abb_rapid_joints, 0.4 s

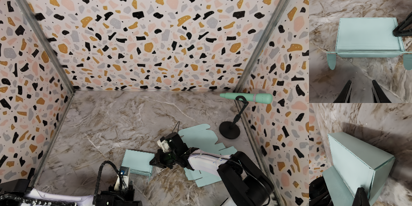R joints 38 95 41 1 -38 53, 224 -5 53, 1 77 -63, -3 -63 -77, 0. L joints -88 73 36 -42 -44 -76, 122 101 78, 71 -11 -70, -14 -99 1, 29. Camera -74 -29 859, 65 2 -76, 2 -100 -1
T_ROB_R: MoveAbsJ [37.5,95.4,41.5,0.8,-37.9,52.8], vmax, fine, tool0;
T_ROB_R: g_MoveTo 0.0;
T_ROB_L: MoveAbsJ [-87.8,72.6,35.8,-42.5,-44.5,-75.9], vmax, fine, tool0;
T_ROB_L: g_MoveTo 29.3;

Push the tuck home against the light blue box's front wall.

T_ROB_R: MoveAbsJ [37.7,95.9,41.2,-0.8,-37.0,52.9], vmax, fine, tool0;
T_ROB_L: MoveAbsJ [-90.5,86.4,48.6,-45.7,-47.3,-83.3], vmax, fine, tool0;
T_ROB_L: g_MoveTo 30.0;
